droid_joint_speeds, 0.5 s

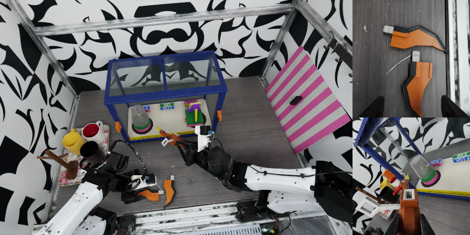R joints 59 70 27 32 18 41, 237 -3 217, 74 65 -17, 44 -66 -60, 25. L joints -25 53 28 -49 28 61, 121 165 77, 1 -52 -86, -100 -2 -1, 68. Camera -93 30 889, 56 -4 -83, -10 -99 -3

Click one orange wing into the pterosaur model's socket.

[0.00, 0.00, 0.00, 0.00, 0.00, 0.00, 1.00, -0.13, 0.07, -0.09, 0.21, -0.03, -0.18, 0.30]
